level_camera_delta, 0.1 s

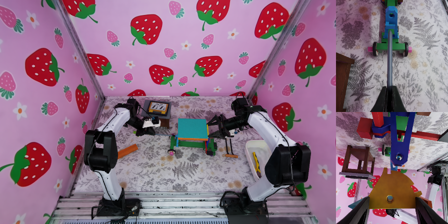R 212 682 440, -78 62 9, -5 7 -100, 67. L -90 746 462, 65 75 -6, -9 0 -100, 7. Camera 885, -1 77 64, 100 1 0

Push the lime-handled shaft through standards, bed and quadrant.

R497519491492499503460 L507492497500499496493
